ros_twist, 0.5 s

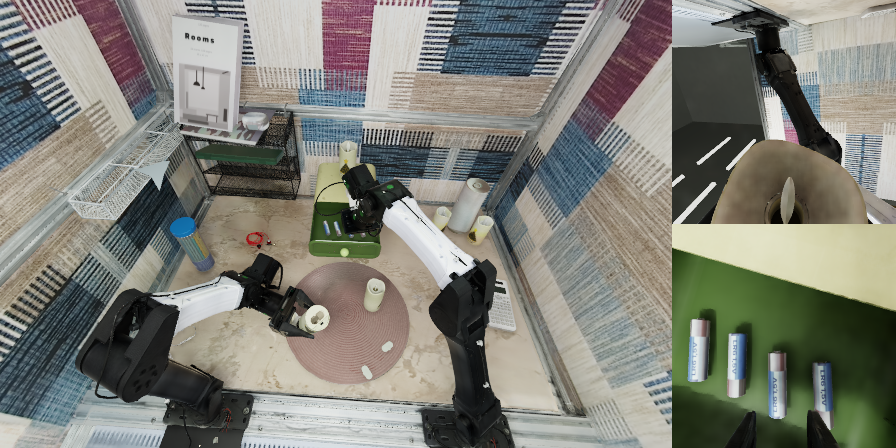R 437 -19 204, 43 20 -88, 31 -95 -6, 33. L 163 65 165, -32 -94 -7, 93 -33 13, 52. Camera -99 6 817, 66 3 -75, 7 -100 1

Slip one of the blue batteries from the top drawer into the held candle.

right_twist: {linear: {x: 0.015, y: 0.016, z: -0.032}, angular: {x: 0.02, y: -0.04, z: 0.07}}
right_gripper: {position: 0.032}
left_twist: {linear: {x: 0.001, y: -0.001, z: 0.003}, angular: {x: -0.01, y: 0.01, z: 0.00}}
left_gripper: {position: 0.011}
